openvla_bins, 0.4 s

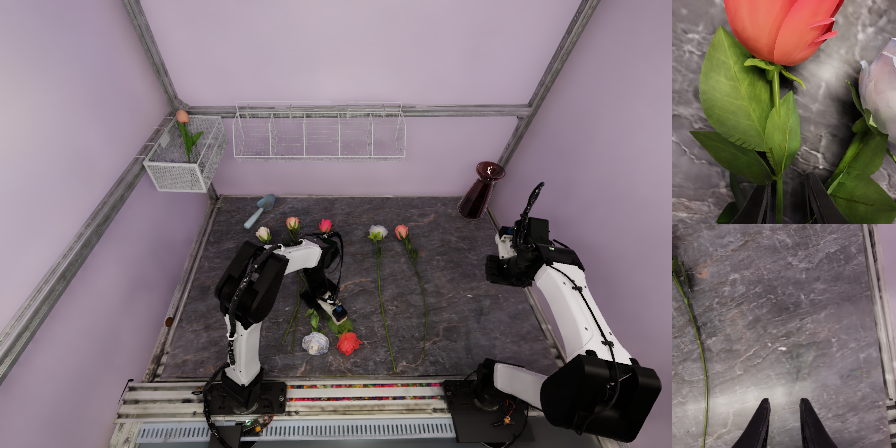R 436 140 801, 7 30 95, 99 13 -11, 24. L -33 270 882, 17 85 49, -80 41 -43, 26. Camera 866, 1 -66 -75

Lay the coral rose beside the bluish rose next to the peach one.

128 128 128 128 128 128 67 128 131 131 128 128 127 42
